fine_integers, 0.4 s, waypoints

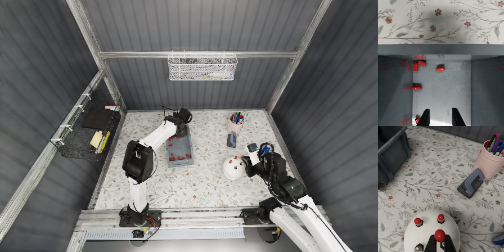R 219 -213 193, 77 35 -54, 43 -90 4, 9. L 429 127 128, 45 8 -89, 13 -99 -2, 26. Camera -139 62 887, 64 0 -77, -2 -100 -1
21901,-21299,19343,-25346,-6041,-14074,872,42895,12697,12769,-30025,-1919,-7162,2639

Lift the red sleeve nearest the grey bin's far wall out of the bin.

20479,-22022,16531,-26366,-6270,-12457,432,44161,13447,14602,-29642,-2564,-8242,2574
